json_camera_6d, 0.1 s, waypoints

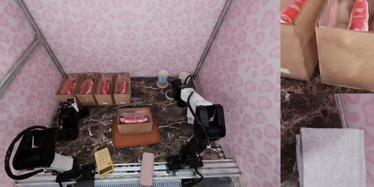R 328 70 894, 61 31 73, 79 -17 -59, 52. L -411 87 899, -19 -51 84, 98 -17 13, 94. Camera 881, 1 -61 -79
{"right": {"position": [0.328, 0.070, 0.894], "rotation": [0.053, -0.936, 0.347, 0.791, -0.172, -0.587], "gripper": 0.052}, "left": {"position": [-0.411, 0.087, 0.899], "rotation": [-0.075, -0.845, -0.529, 0.978, -0.166, 0.126], "gripper": 0.094}}

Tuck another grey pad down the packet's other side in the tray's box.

{"right": {"position": [0.323, 0.083, 0.922], "rotation": [-0.001, -0.917, 0.399, 0.531, -0.339, -0.776], "gripper": 0.054}, "left": {"position": [-0.411, 0.087, 0.899], "rotation": [-0.075, -0.845, -0.530, 0.978, -0.166, 0.126], "gripper": 0.094}}
